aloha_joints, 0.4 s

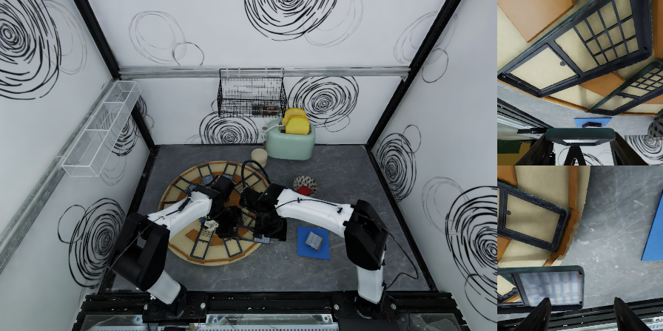R joints 56 113 91 -72 -1 65, 202 -8 98, -4 -4 -100, -16 -99 5, 62. L joints -29 90 57 -48 26 -109, 228 104 90, -8 -46 -88, 99 -17 0, 54. Camera -123 66 885, 64 0 -77, 0 -100 0
[-0.508, 1.578, 0.992, -0.836, 0.461, -1.909, 0.56, 0.983, 1.965, 1.583, -1.250, -0.014, 1.131, 0.66]

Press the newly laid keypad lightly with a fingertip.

[-0.508, 1.578, 0.992, -0.836, 0.461, -1.909, 0.45, 0.960, 1.900, 1.512, -1.191, -0.013, 1.110, 0.66]
